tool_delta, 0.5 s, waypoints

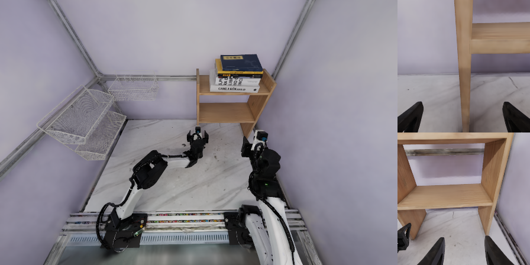R 255 492 365, 3 10 99, 100 1 -4, 46. L -2 653 540, -2 7 100, 100 2 2, 91. Camera 795, 1 77 63, 100 -1 0

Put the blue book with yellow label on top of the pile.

R500500500500500500501 L524435398478502499501
